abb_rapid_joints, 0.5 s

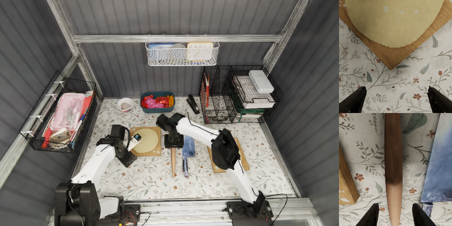R joints 47 135 120 -74 0 49, 307 37 55, -1 0 -100, -3 -100 0, 44. L joints -3 73 46 -47 -2 43, 258 293 82, 28 -1 -96, -69 -70 -19, 88. Camera -117 65 882, 63 -1 -77, -2 -100 -1
T_ROB_R: MoveAbsJ [47.4,135.2,119.5,-73.8,0.2,49.5], vmax, fine, tool0;
T_ROB_R: g_MoveTo 44.3;
T_ROB_L: MoveAbsJ [-3.4,72.8,46.5,-47.0,-1.8,43.2], vmax, fine, tool0;
T_ROB_L: g_MoveTo 87.5;

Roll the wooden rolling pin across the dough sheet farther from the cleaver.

T_ROB_R: MoveAbsJ [47.8,136.6,115.7,-69.3,0.3,49.8], vmax, fine, tool0;
T_ROB_R: g_MoveTo 43.7;
T_ROB_L: g_MoveTo 87.8;
